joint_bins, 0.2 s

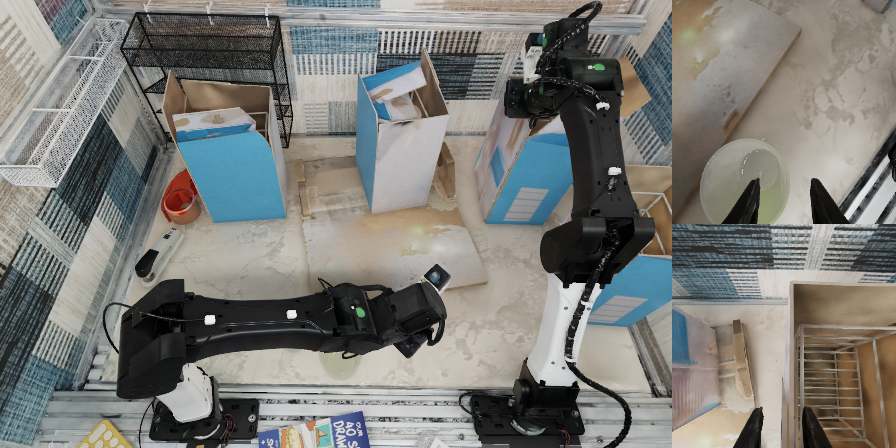R joints -1 122 144 -70 0 0, 528 -324 298, 66 -3 -75, -4 -100 0, 26. L joints -77 93 69 -31 -17 -22, 143 -91 138, 40 -47 -79, -76 -65 0, 35. Camera -138 40 861, 56 1 -83, -1 -100 -2

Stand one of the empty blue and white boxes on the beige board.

128 127 127 129 128 128 61 128 128 128 128 128 128 99
